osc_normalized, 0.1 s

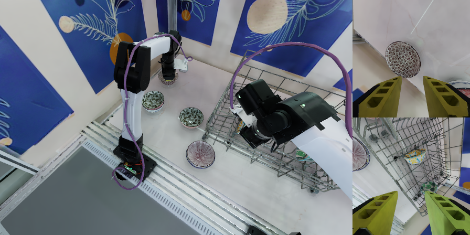R 237 -72 255, 52 -5 -85, 78 -38 50, 49. L 441 420 119, 26 21 -94, -73 -60 -33, 38. Camera -129 6 708, 49 31 -82, 54 -84 0

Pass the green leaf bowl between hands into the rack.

[-0.026, 0.037, -0.031, -0.012, -0.017, 0.061, 0.05, 0.000, 0.000, 0.000, 0.000, 0.000, 0.000, 0.18]
